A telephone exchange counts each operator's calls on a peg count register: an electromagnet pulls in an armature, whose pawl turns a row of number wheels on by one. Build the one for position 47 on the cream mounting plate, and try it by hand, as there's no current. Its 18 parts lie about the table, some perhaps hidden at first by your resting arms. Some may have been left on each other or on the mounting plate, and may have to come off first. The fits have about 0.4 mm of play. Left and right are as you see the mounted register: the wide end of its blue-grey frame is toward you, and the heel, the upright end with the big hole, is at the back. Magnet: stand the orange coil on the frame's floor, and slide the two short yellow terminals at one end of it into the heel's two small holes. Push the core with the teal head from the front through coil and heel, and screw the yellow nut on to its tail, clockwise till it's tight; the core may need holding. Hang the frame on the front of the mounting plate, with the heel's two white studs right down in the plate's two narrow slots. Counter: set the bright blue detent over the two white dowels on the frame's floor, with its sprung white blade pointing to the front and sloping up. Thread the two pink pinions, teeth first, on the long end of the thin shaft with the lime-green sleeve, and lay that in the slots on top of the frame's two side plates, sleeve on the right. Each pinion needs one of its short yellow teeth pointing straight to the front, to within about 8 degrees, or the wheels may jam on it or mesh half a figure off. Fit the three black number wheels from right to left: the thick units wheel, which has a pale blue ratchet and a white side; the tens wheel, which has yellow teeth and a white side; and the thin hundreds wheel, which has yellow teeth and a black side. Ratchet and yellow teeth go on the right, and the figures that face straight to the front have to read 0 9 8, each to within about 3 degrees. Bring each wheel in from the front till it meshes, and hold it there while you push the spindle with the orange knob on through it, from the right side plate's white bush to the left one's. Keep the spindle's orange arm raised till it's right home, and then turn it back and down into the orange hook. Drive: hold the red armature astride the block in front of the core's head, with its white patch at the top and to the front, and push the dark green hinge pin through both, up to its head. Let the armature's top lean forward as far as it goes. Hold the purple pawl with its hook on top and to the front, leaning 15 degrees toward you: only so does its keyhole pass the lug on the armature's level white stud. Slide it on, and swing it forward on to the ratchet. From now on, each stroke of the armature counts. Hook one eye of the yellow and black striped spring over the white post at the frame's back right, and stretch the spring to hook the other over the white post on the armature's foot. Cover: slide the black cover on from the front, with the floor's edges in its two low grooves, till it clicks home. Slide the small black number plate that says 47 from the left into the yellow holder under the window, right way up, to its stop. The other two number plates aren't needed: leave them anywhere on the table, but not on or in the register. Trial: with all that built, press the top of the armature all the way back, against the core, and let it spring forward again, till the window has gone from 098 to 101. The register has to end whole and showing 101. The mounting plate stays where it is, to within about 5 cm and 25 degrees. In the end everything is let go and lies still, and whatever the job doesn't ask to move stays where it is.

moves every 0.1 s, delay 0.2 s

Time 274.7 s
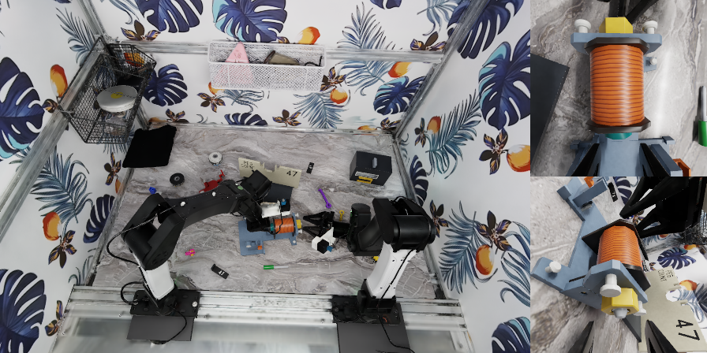C555 R540721353407521530495412547043 L508718349544590498512492401033

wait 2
R497499500501499500500 L502503502
R494498500 L504506503501499499500
R492498499 L506510503
R492499500 L507511503
R495500501 L507507503
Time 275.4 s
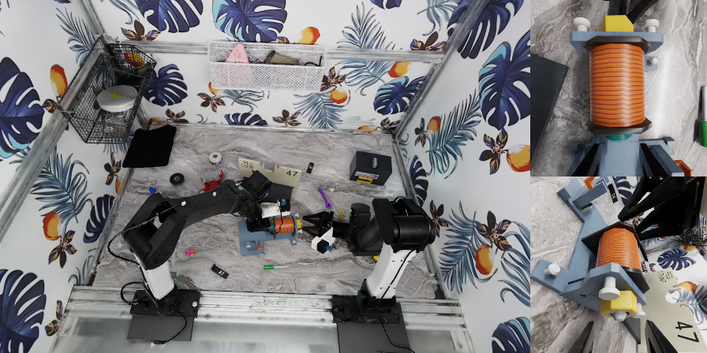C555 R538721353406521529495412546043 L508719349543590498512492401033

R496502502 L507505504502500499500
R496503502 L507505504
R495504501 L507506503
R494504500 L505505503
R494505500 L503503503
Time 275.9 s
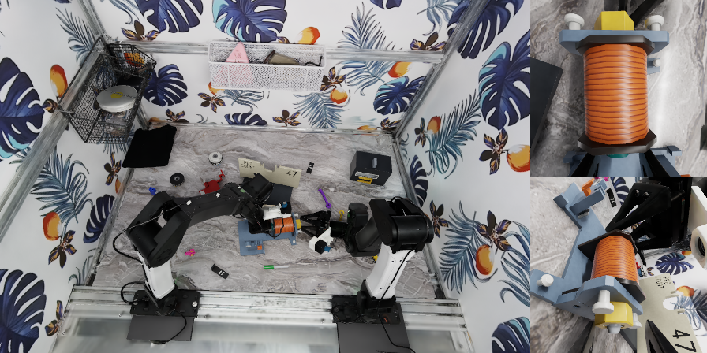C555 R536719353406520528495411545043 L509722349544590498511492401033

R495505500 L502501503
R497506500 L503500503
R497506500 L504500503
R498506500 L504499503
R498506500 L504499503
